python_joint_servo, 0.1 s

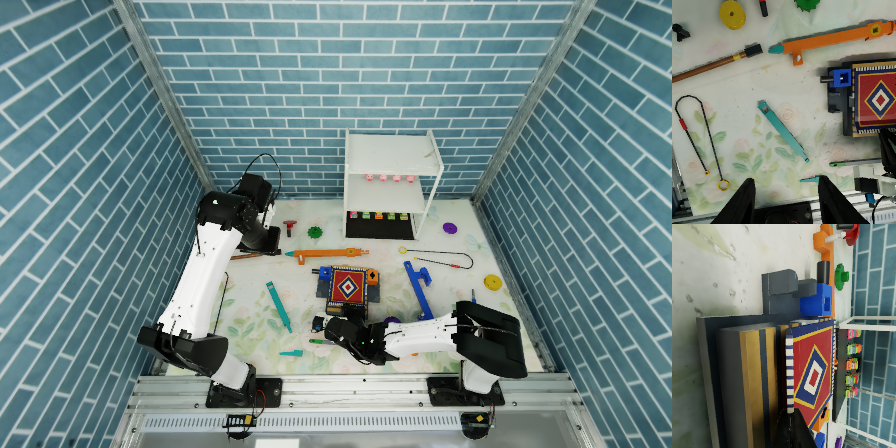R joints 74 100 47 -1 48 -35, 221 19 64, 81 18 -55, 57 -5 82, 4. L joints -15 89 110 -94 -2 -7, 287 233 292, 30 -5 -95, -14 -99 0, 45. Camera -122 58 892, 63 -1 -78, -1 -100 0
right.servo_j([1.292, 1.741, 0.824, -0.025, 0.829, -0.606])
right.gripper.move(0.004)
left.servo_j([-0.261, 1.554, 1.925, -1.633, -0.033, -0.114])
left.gripper.move(0.045)

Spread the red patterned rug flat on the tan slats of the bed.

right.servo_j([1.289, 1.744, 0.830, -0.031, 0.831, -0.600])
right.gripper.move(0.016)
